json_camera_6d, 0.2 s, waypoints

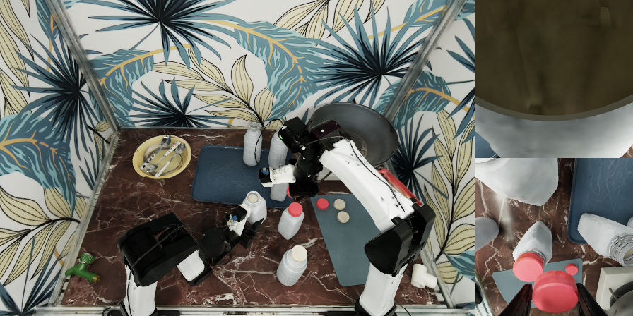R 166 93 779, -6 57 82, 0 -82 57, 44. L 52 177 846, 69 -52 50, 72 54 -43, 48. Camera 884, 1 -61 -79
{"right": {"position": [0.166, 0.093, 0.779], "rotation": [-0.998, -0.032, -0.047, -0.001, -0.820, 0.572], "gripper": 0.044}, "left": {"position": [0.052, 0.177, 0.846], "rotation": [0.045, -0.659, -0.751, 0.719, 0.543, -0.433], "gripper": 0.048}}

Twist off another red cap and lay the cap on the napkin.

{"right": {"position": [0.204, 0.096, 0.790], "rotation": [-0.993, -0.122, -0.010, 0.092, -0.800, 0.593], "gripper": 0.000}, "left": {"position": [0.053, 0.141, 0.853], "rotation": [0.078, -0.650, -0.756, 0.688, 0.583, -0.431], "gripper": 0.004}}
